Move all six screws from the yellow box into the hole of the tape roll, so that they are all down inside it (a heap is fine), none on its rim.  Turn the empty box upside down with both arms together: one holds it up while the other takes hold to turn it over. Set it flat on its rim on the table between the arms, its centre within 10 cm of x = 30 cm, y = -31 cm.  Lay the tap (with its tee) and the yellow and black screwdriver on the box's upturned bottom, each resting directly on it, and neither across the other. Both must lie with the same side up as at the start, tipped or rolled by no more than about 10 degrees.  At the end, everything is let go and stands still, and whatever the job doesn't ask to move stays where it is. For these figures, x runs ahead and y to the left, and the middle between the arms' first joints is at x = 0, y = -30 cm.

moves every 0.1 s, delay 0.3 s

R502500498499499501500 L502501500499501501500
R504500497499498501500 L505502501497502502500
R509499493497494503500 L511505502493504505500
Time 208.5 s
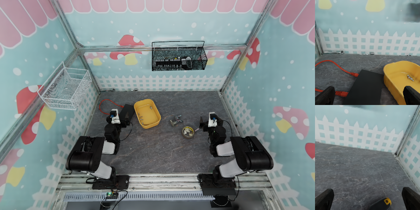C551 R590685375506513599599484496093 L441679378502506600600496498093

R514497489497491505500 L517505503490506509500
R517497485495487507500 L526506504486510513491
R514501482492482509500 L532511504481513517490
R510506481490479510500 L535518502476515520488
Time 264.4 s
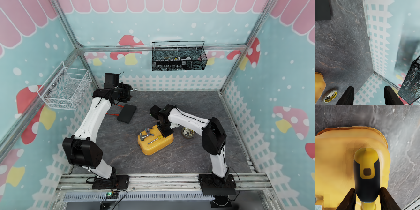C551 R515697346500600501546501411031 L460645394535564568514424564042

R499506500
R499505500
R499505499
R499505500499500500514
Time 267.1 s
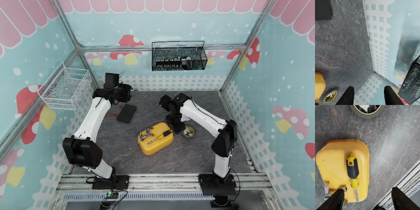C551 R528676344502600498547497412064 L460645394535564568514424564042

R502497501
hold
R500502501
R499502501
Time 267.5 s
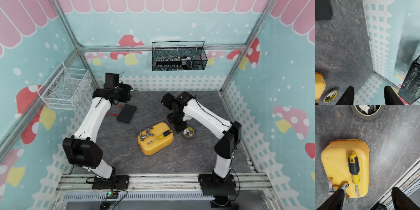C551 R530672344499600500547500412064 L460645394535564568514424564042

R499502501
R499502501
R499502501
R499502501
R499502501
R499502501
R499502501
R499502501
R499502501
R499502501
R499502501
R499502501
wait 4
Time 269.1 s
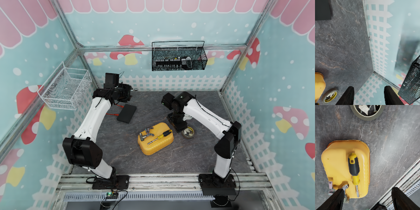C551 R530672344500600500547500412064 L460645394535564568514424564042

hold
hold
hold
hold
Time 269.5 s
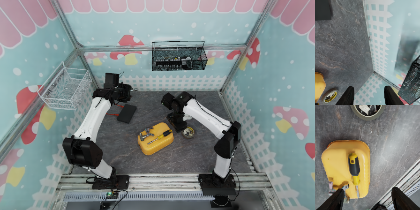C551 R530672344500600500547500412064 L460645394535564568514424564042

hold
hold
hold
hold
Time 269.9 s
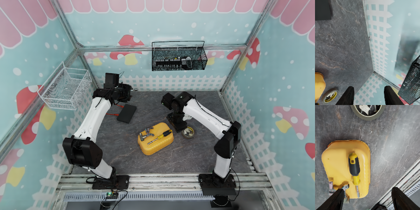C551 R530672344500600500547500412064 L460645394535564568514424564042

hold
hold
hold
hold
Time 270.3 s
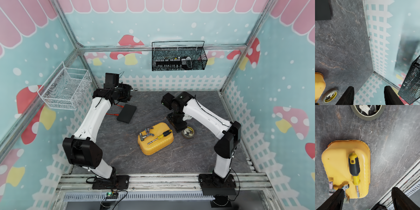C551 R530672344500600500547500412064 L460645394535564568514424564042

done
